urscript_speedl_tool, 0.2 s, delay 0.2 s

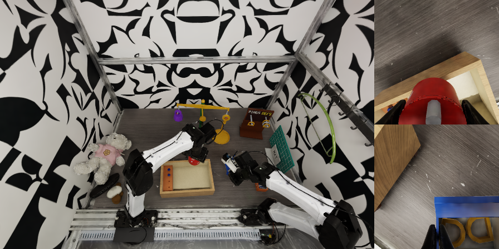R 231 818 312, -26 91 31, 77 1 64, 2. L 42 745 382, 4 99 14, 91 2 -41, 66. Camera 903, 0 78 62, 100 0 0

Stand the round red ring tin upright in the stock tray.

speedl(in_tool([0.057, 0.070, 0.020, 0.19, 0.02, -0.38]), a=5) # right
rq_move(255) # right
speedl(in_tool([-0.146, -0.012, 0.031, 0.07, -0.04, -0.26]), a=5) # left
rq_move(98) # left
